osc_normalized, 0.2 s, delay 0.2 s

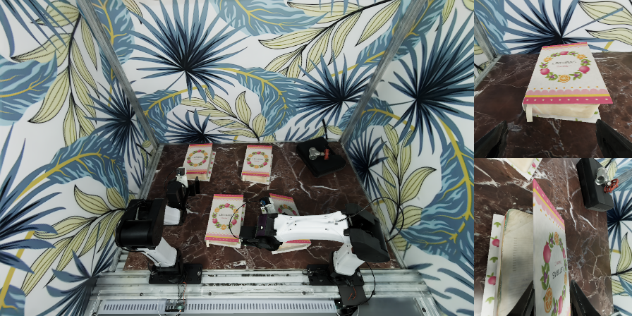R 172 -112 134, 67 -38 -64, 12 -80 59, 35. L 389 313 92, 95 3 -32, 2 -100 -3, 93. Camera -140 45 879, 64 3 -77, 1 -100 -3

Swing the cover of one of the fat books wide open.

[0.024, -0.112, 0.069, 0.145, 0.147, -0.045, 0.27, 0.000, 0.000, 0.000, 0.000, 0.000, 0.000, -1.00]
